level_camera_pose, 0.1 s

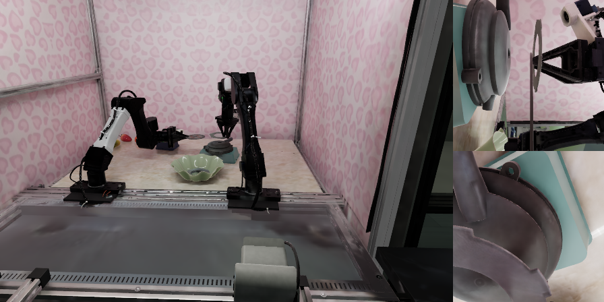R -2 404 1394, -5 100 6, 78 8 -63, 20. L -203 425 1431, 99 -2 -12, -2 -100 3, 2. Camera 536, 0 33 94, 100 0 0
R500601599495600506578508437020 L449606608599498488498400503002

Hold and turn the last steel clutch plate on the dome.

R500604601494600501592506460009 L449606608599498488498400503000
